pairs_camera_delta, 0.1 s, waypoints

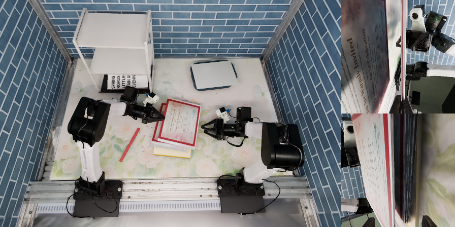R 165 76 975, -91 1 41, 36 50 79, 51. L -40 21 972, 96 27 9, 20 -43 -88, 2. Camera 963, 2 -46 -89

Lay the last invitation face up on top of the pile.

R: position x=-42 y=-8 z=+15 rotation rx=-0.3 ry=-0.7 rz=+1.2 grip=+1 | L: position x=+6 y=+0 z=+10 rotation rx=+0.4 ry=-1.2 rz=+2.5 grip=-2
